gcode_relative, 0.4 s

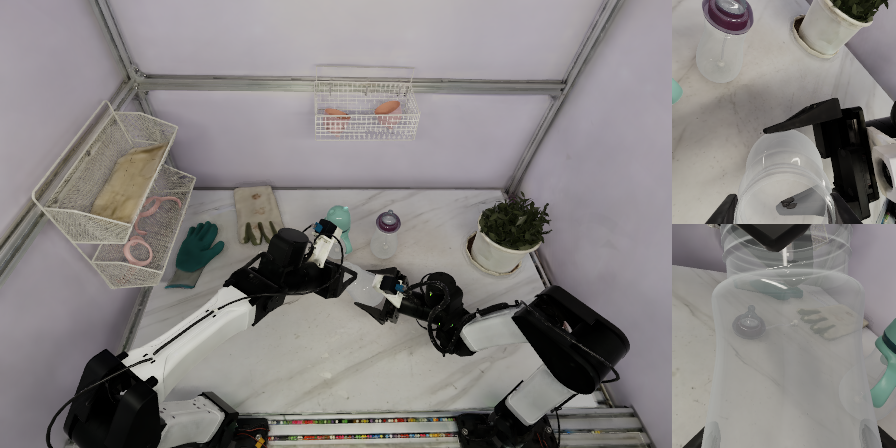R 283 -15 128, 45 88 -18, 87 -38 31, 78. L 277 41 210, 42 -74 -53, -63 -65 42, 48. Camera -143 82 870, 65 -3 -76, -2 -100 2

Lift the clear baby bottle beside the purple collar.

T1 G91 G1 X-0.4 Y1.0 Z0.2 A0.1 B0.0 C0.1 S37.3
T2 G91 G1 X-0.5 Y-0.4 Z0.5 A0.0 B0.0 C0.0 S42.7
